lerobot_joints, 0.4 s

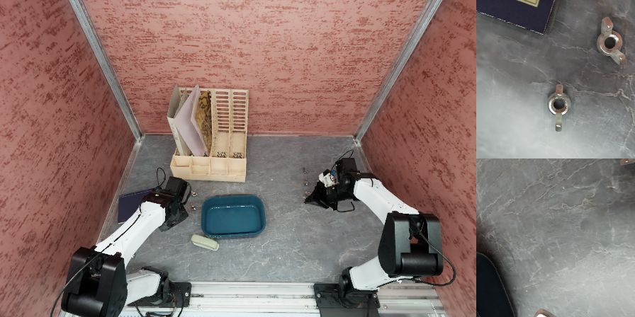R joints -1 88 56 -45 -32 21, 302 -221 104, 21 53 -82, -25 -79 -56, 6. L joints -13 71 42 -49 -14 -47, 233 292 81, 26 19 -95, 58 -82 0, 34. Camera -135 51 896, 63 0 -78, 1 -100 0
{"right_j1.pos": -0.9, "right_j2.pos": 87.6, "right_j3.pos": 56.1, "right_j4.pos": -44.8, "right_j5.pos": -32.5, "right_j6.pos": 21.0, "right_grip.pos": 6, "left_j1.pos": -12.8, "left_j2.pos": 70.5, "left_j3.pos": 42.2, "left_j4.pos": -48.8, "left_j5.pos": -14.3, "left_j6.pos": -46.5, "left_grip.pos": 38}

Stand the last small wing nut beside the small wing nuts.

{"right_j1.pos": -29.3, "right_j2.pos": 96.6, "right_j3.pos": 37.7, "right_j4.pos": -7.5, "right_j5.pos": -57.7, "right_j6.pos": 23.5, "right_grip.pos": 3, "left_j1.pos": -12.8, "left_j2.pos": 70.5, "left_j3.pos": 42.2, "left_j4.pos": -48.8, "left_j5.pos": -14.3, "left_j6.pos": -46.5, "left_grip.pos": 38}
